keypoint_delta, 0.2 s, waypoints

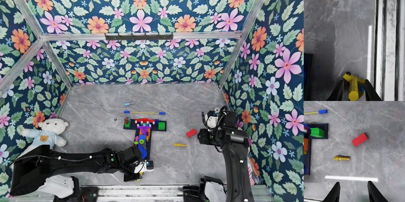R 237 705 337, -19 87 45, 98 22 0, 44. L -71 844 206, 46 89 -3, 4 -6 -100, 34. Camera 883, -1 78 62, 100 1 0

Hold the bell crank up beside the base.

R500500500495499500504501500 L501500500499500505499499496
